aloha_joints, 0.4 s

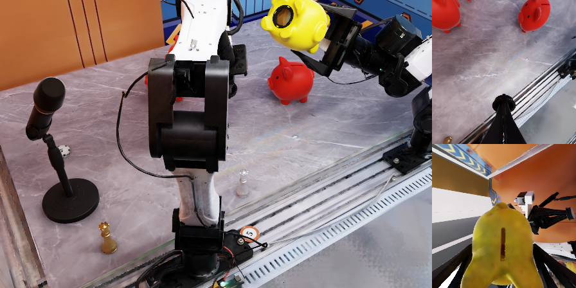R joints 45 66 12 83 -19 120, 176 -50 307, 34 81 48, -11 54 -84, 94. L joints -36 74 76 -70 13 -3, 209 116 209, 19 -37 -91, -58 -79 20, 1. Camera -416 520 712, 64 -39 -66, -52 -86 0
[-0.620, 1.289, 1.321, -1.223, 0.219, -0.061, 0.01, 0.780, 1.146, 0.211, 1.451, -0.340, 2.089, 0.99]

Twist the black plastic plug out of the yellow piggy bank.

[-0.613, 1.457, 1.206, -1.148, 0.111, -0.024, 0.00, 0.780, 1.146, 0.211, 1.451, -0.340, 2.089, 0.56]
